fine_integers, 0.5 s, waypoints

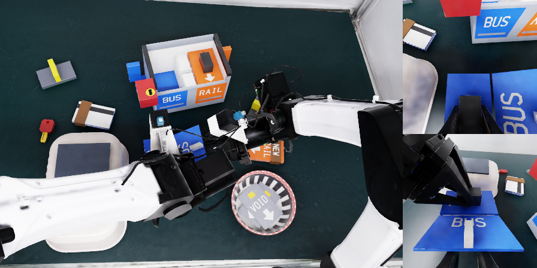R 271 -71 78, -15 92 -36, 99 16 0, 20. L 253 14 81, 67 12 -73, 17 -99 -1, 22. Camera 1 2 714, 43 -10 -90, -5 -99 9
27146,-7096,7765,-13254,-15684,-9165,2025,25346,1394,8132,-28465,-2390,-11213,2200

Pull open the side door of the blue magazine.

27354,-6928,8488,-12997,-15580,-9403,1949,25346,1394,8131,-28527,-2274,-11292,0
